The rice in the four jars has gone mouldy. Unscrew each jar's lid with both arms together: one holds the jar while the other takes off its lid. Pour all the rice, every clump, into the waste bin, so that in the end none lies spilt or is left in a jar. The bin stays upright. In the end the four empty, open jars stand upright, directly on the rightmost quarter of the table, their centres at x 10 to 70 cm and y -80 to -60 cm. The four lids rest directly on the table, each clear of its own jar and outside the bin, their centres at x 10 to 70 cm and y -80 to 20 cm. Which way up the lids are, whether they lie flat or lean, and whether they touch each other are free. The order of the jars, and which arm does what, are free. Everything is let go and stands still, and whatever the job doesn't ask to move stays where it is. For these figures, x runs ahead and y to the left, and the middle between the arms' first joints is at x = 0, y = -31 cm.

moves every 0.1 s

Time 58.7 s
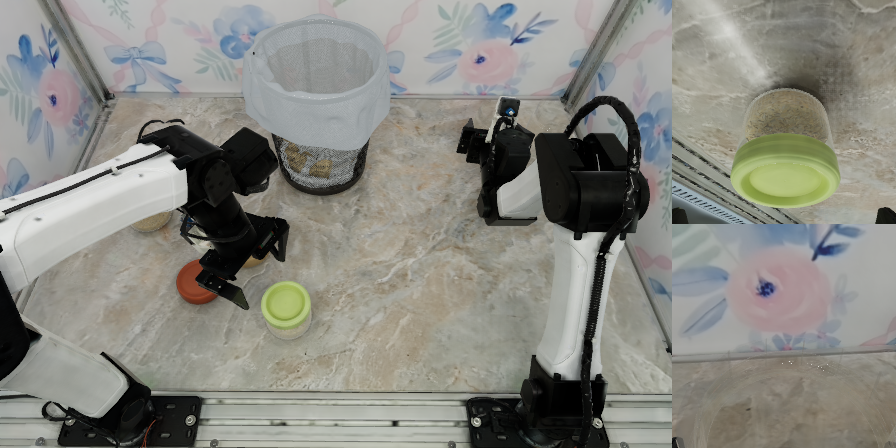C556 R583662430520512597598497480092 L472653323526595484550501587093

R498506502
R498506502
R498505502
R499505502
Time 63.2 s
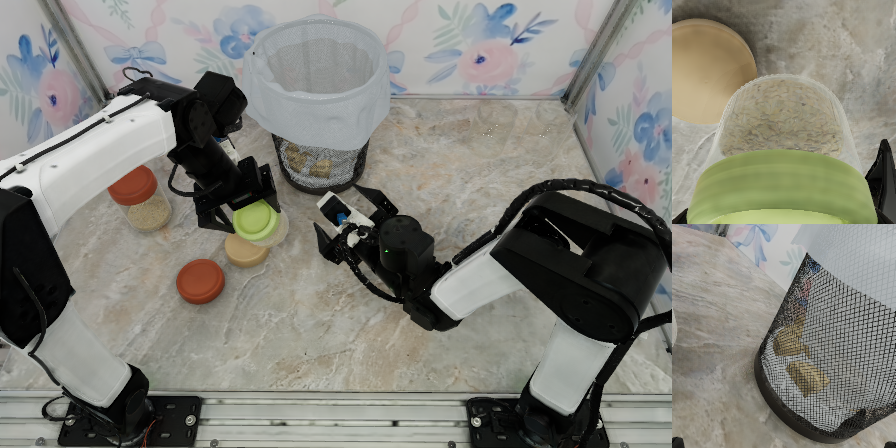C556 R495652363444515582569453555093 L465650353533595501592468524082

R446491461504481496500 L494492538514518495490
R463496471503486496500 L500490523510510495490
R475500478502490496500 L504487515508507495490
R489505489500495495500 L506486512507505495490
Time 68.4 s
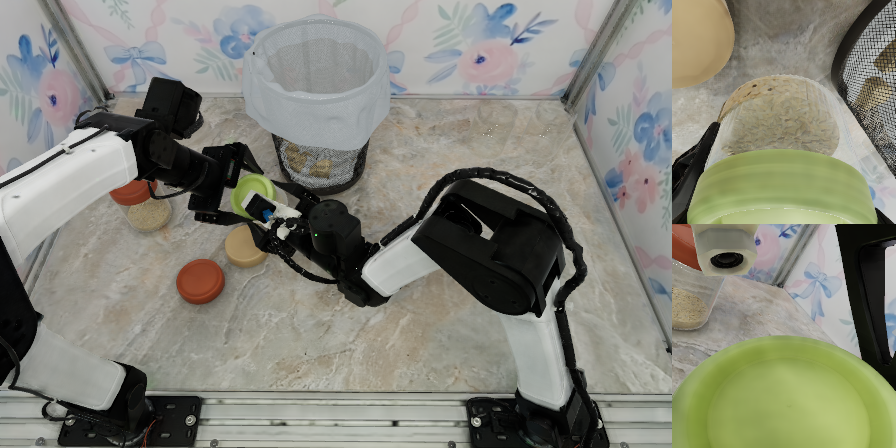C556 R464654367429511570557452566078 L467647360556579527515458590082

R501501501 L504497504491478488490
L503500503493485491490
R498497498 L502499498494492495490
R497496498 L500497494495497497490
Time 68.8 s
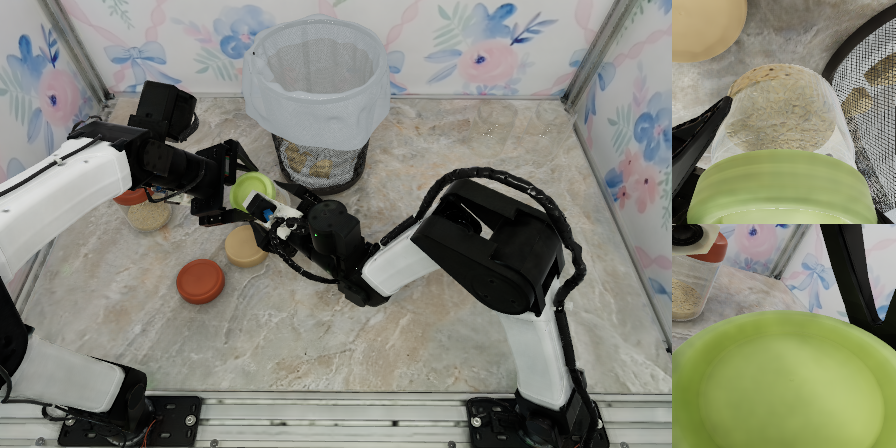C556 R465655367431513571558451565078 L467645359557576532498463593082

R498496498 L495491490496501498490
R498496498 L490488487497503499490
R498496498 L477491489497503499490
R499496499 L469493492499503499490
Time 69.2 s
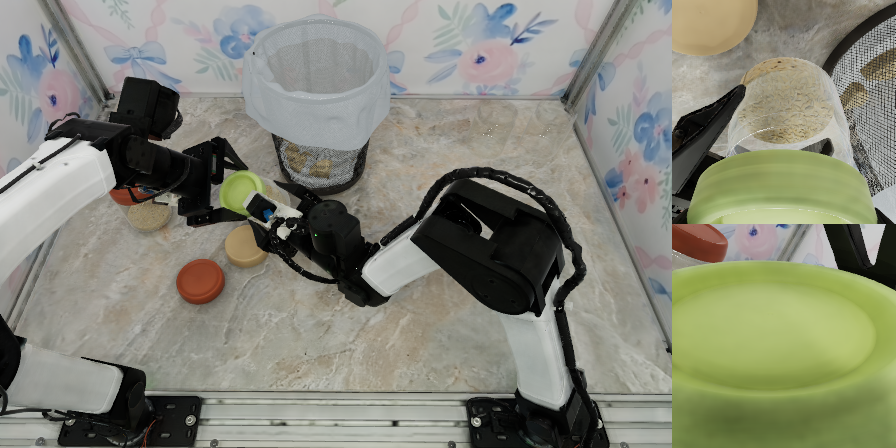C556 R465655367430513571558451565078 L464642357558575531497463593082

R500496500 L470497496499501500490
R500496500 L478499498499500500490
R499496499 L491500497
R500496500 L498500498498503499490
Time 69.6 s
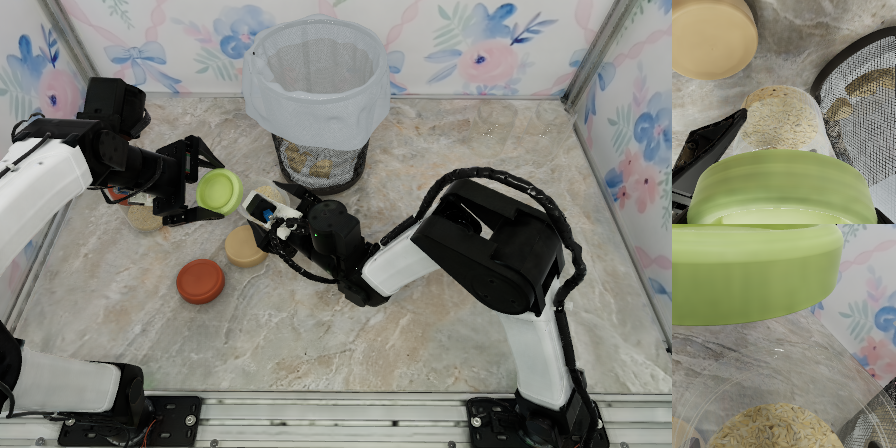C556 R465655367430513570557451566078 L455641357556575534494463593082

R500496500 L501500498498503499490
R500496500 L501501499498502499490
R500497500 L501500500
R500497500
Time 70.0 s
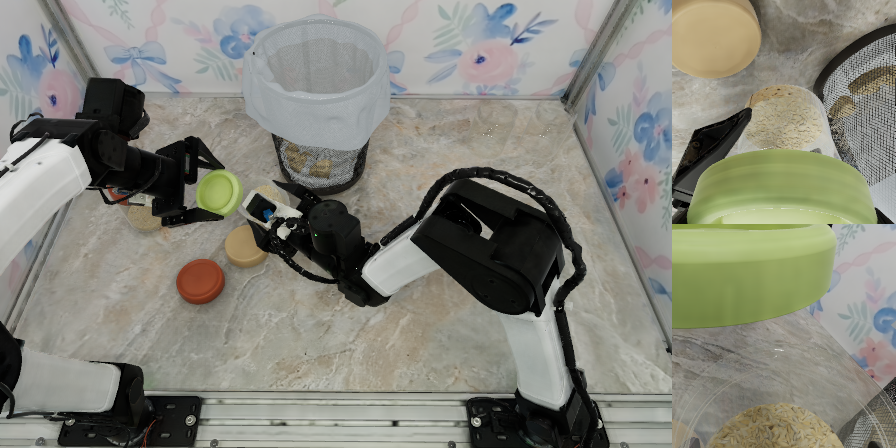C556 R465654367430512570558451566078 L455641356557575533495463593082

R500498500
L500502501
L500504501
L500505500
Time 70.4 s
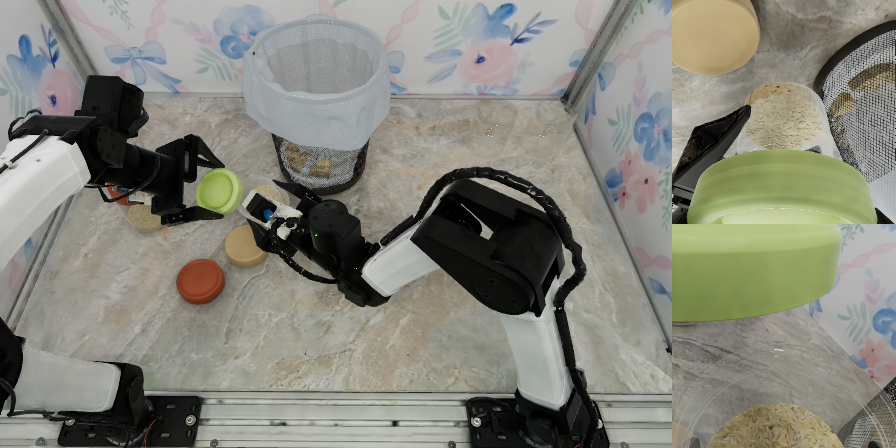C556 R465654367430512570558451566078 L455640356558575532496463593082

L500503500
hold
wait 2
L491507492497499504490
L482513483495498507490
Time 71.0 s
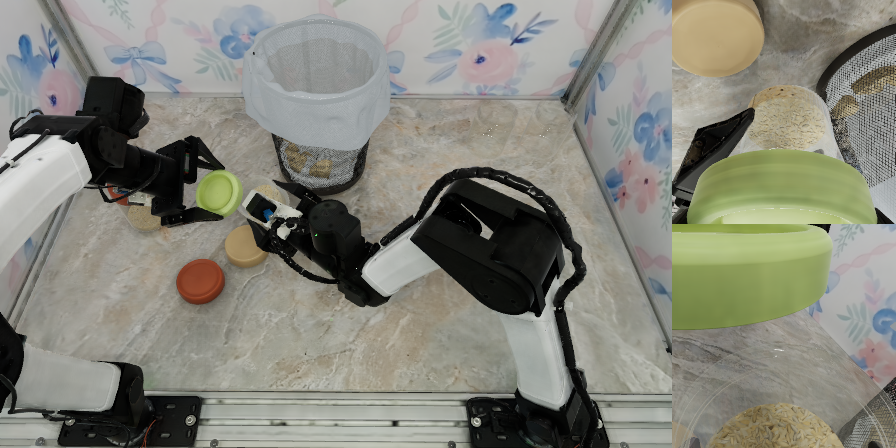C556 R465654367430512570558451566078 L454641356557576531496465594082

R505500503498505496490 L466521473492495510490
R510502505496510492490 L455527465491493513490
R518486505496517488490 L446534456487492515490
R522465503496522487490 L443539451483493516490
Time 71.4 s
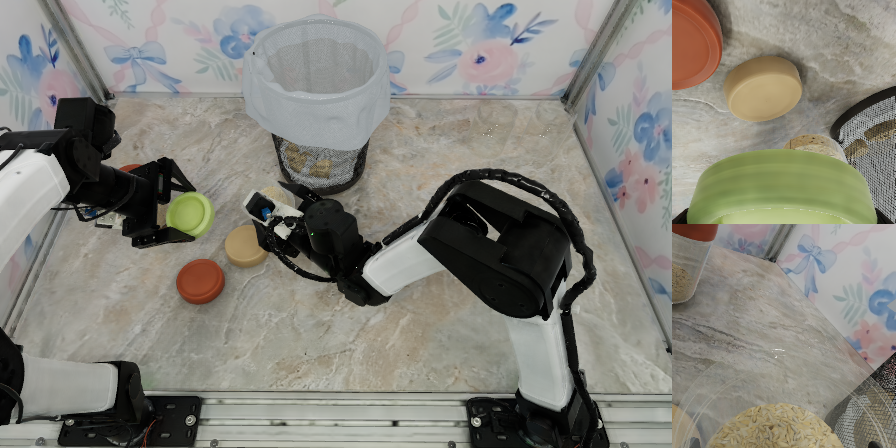C556 R468655368437519575559449562078 L440647348548583529490473596082

R528439498499524488490 L441546450478493516490
R533424495501525488490 L441550450474494516490
R541426493500524487490 L442549456476493514490
R546434491499522485490 L443547461478492513490
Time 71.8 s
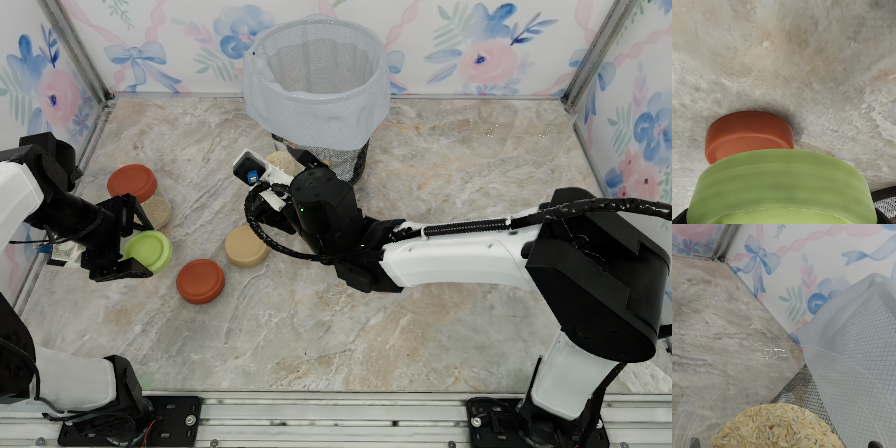C556 R475627366454518587568444548078 L421660337535593516481491598082

R550442494497519483490 L455547476488493511490
R552446498496516481490 L468548490496496509490
R553445511497517483490 L485545494498499506490
R555444522498518484490 L494540495498500504490
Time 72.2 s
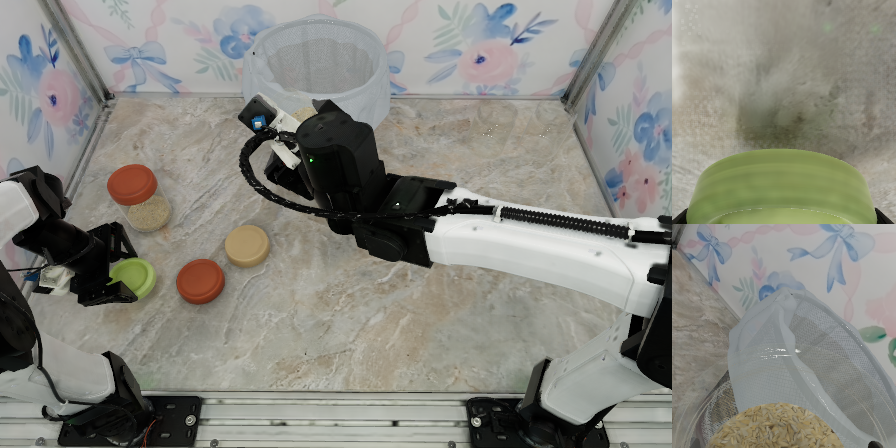C556 R487604367468520593569438537078 L413673332530595511475497597082

R559449537499523485490 L498531492497500503490
R562455544500526485490 L500525488496500502490
R558464551500527481490 L500517488496500501490
R551477556499526475490 L500511489496500502490
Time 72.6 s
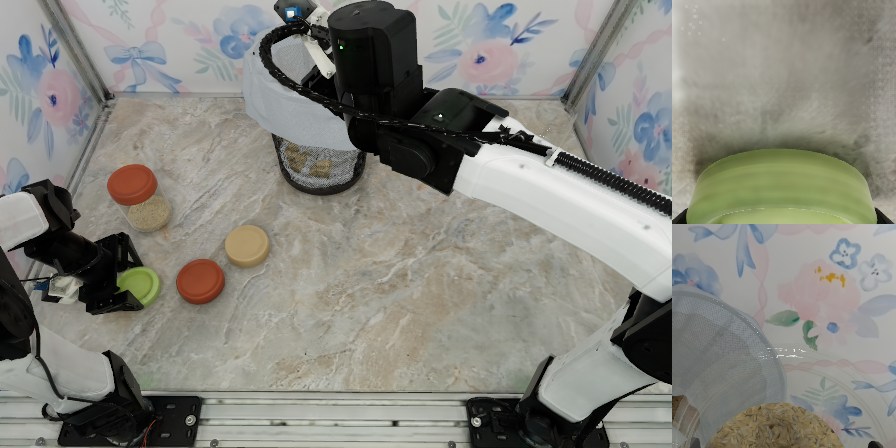C556 R505582383493515599572433516078 L414678332530595510475498597082

R534493561497519462490 L502505491496500500514
R520502562494512452490 L505502492496499499513
R500513559492503443490 L505502492496499499511
R486520556491496438490 L504503492496499500500
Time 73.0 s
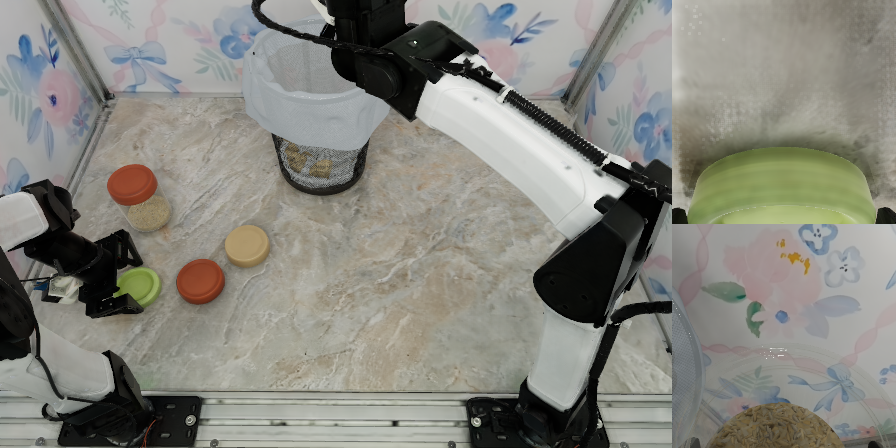C556 R510579404511514598542410508078 L414678332530595510475498597093

R482528548490493436490 L504503491496500500500
R481530544490491436490 L503503491496499500500
R488526531490491438490 L503503492496499500500
R494518519491491440490 L503503492496499500500
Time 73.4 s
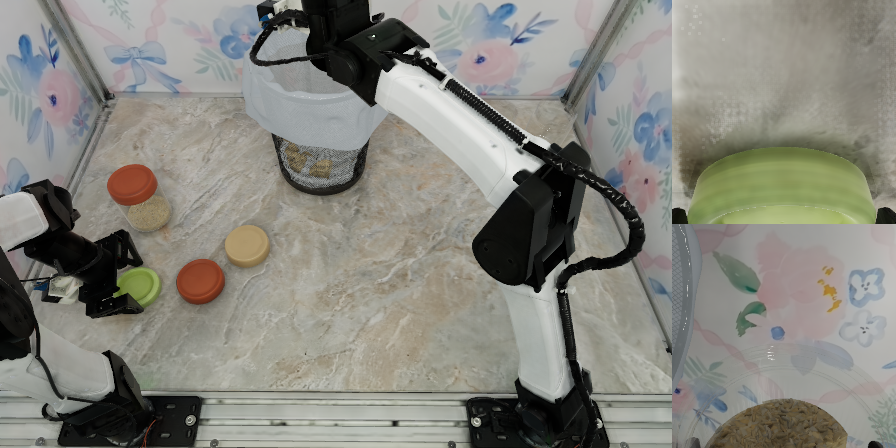C556 R505587416511514598484403516078 L414678332530595510475498597093

R499512508492492448490 L503503491496500500500
R501506504494494457490 L503503492497500500500
R501507503495496469490 L502502492
R501510503495497478490 L502501495
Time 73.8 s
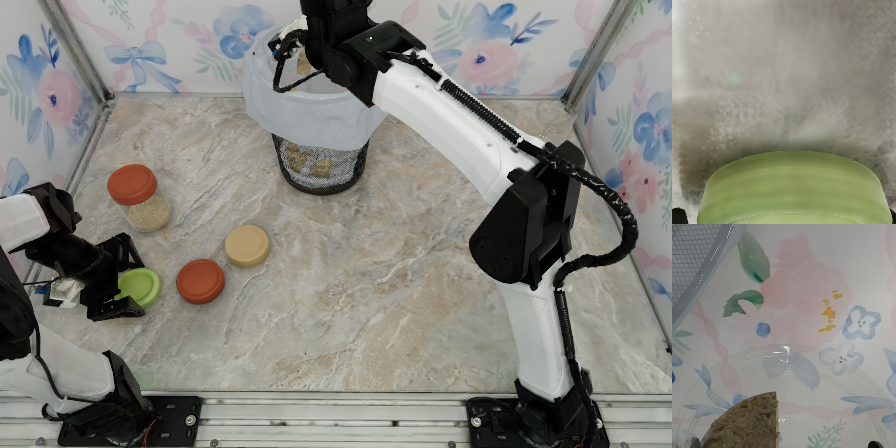C556 R505587417510514599447417517078 L415679330531595508474500597093

R502512503496499486490 L500500498
R502512502496500491490
R502512502497500494490
R502512502497500495490
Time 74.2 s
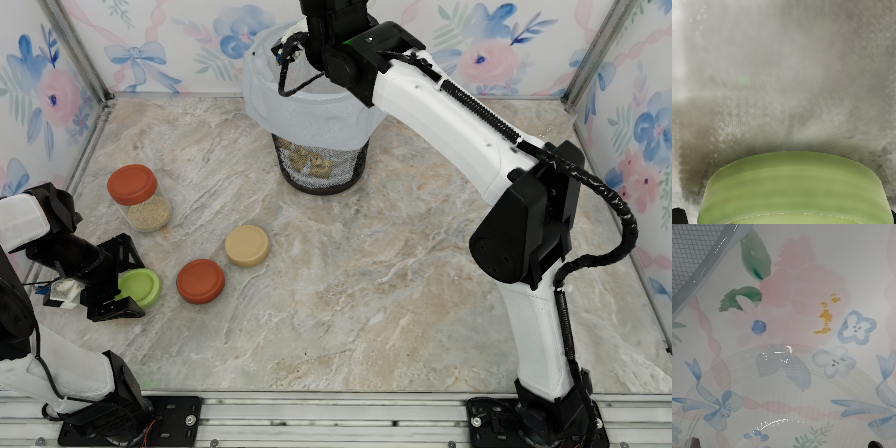C556 R505587418510513599442420516078 L415679330531595508474500597093

R502512502496501496490
R503510501497501497490
R503509501497501497490
R502508501497501497490
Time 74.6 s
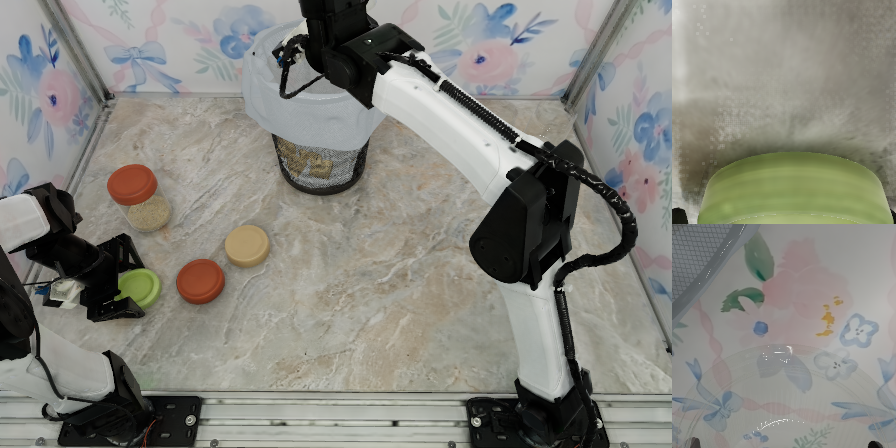C556 R505587418510513599441421517078 L415679330531595508474500597093

R502508501497500498490
R501507501
R500505501
R499503500
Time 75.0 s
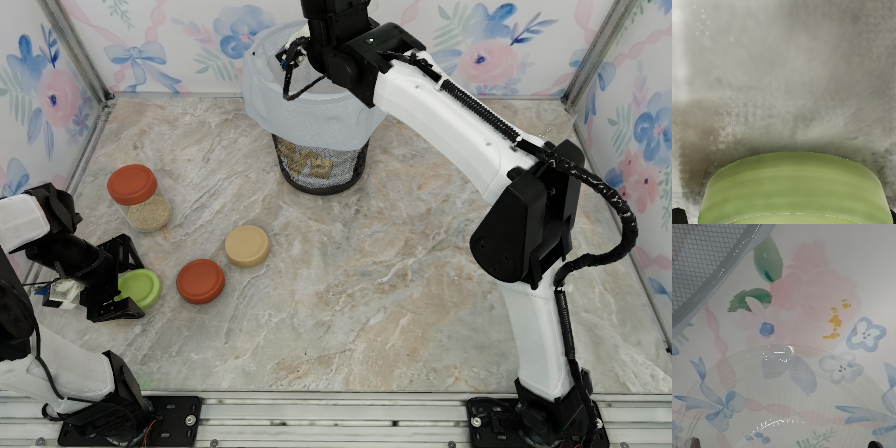C556 R506589418511516598439423519078 L415679330531595507474501597093

R498502500
R498502500
R498502500
R498501500
R498501500
R498501500
R498501500
R498501500
R499501501
hold
R502496498502501510490 L503492494497500498500
R504492496504502521490 L506484489494500497500
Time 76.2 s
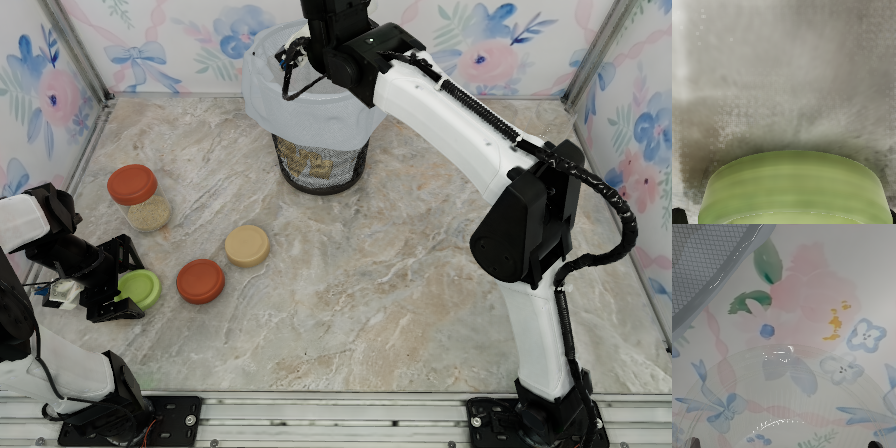C556 R506590418510516598442421519078 L415678329531595506474502597093

R513485491507504537490 L507463489494499495500
R523473485510506549490 L506444494496498494500
R537457476514509560490 L496429511503492493500
R546441470518512567490 L490422521509486490500
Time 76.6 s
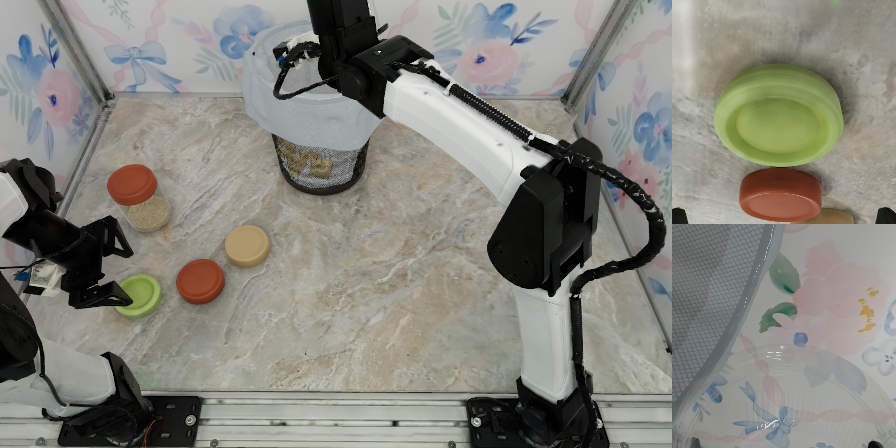C556 R510595415511520597474406522078 L414662330533594509472501596093

R558445471521516569490 L480431531509479489500
R564458476523519568490 L475439538508476490500
R574486484523523559490 L476460550499480494500
R581506490522527551490 L475478561492484498500
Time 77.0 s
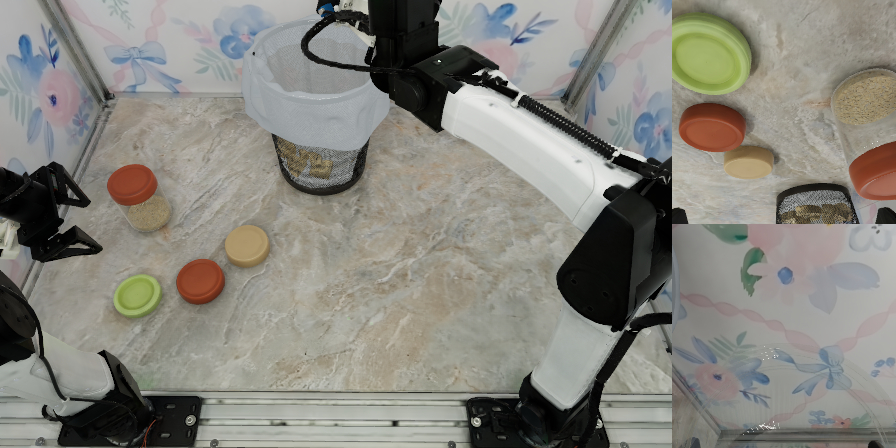C556 R529591409521514597532406507078 L405643344533591523453494588093

R581519492521527543490 L480496566488490502500
R578519491522526538490 L486506566488495506500
R575516487525525534490 L493508550492498506500
R572513484527524533490 L496507537495499505500
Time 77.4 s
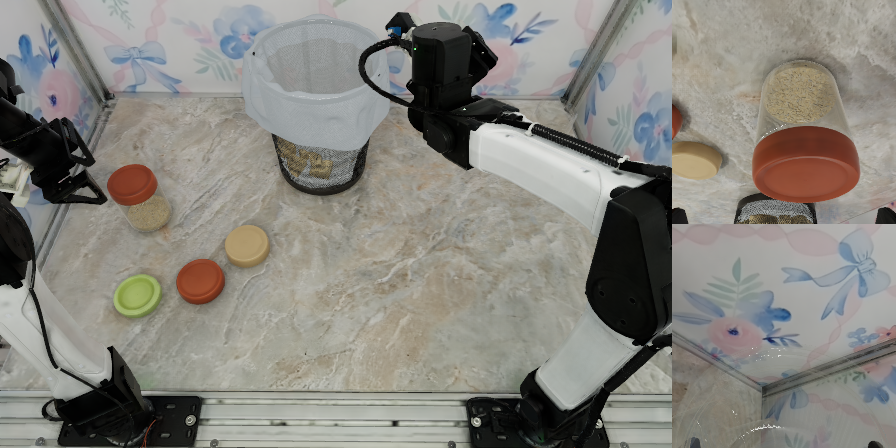C556 R550607408539516591555417491078 L401643363529594517451499587093

R570513482529524531490 L497506518497499502500
R569514480531523529490 L496504510498498501500
R566521481531522527490 L497504505
R564527482530520526490 L497504505
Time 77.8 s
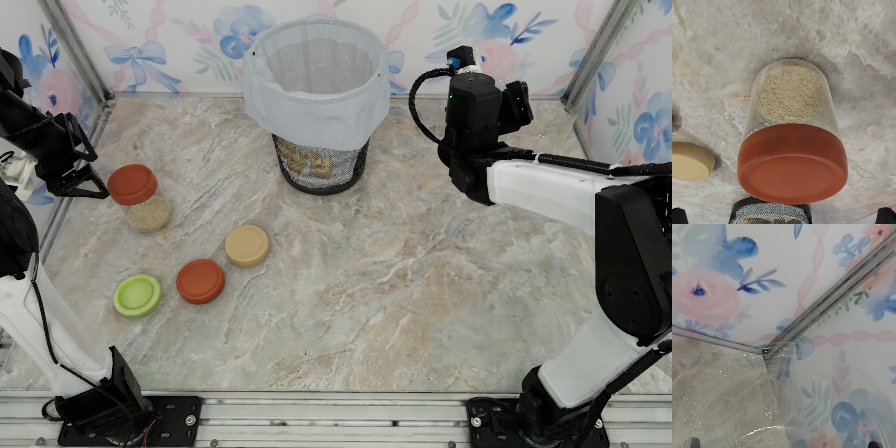C556 R575624403558512580567437461078 L401643366528595515451500587093

R560527488532516528490 L497504506
R556533494532511529490 L497504506
R556535499534507530490 L498504505
R555533502535504531490 L499503504
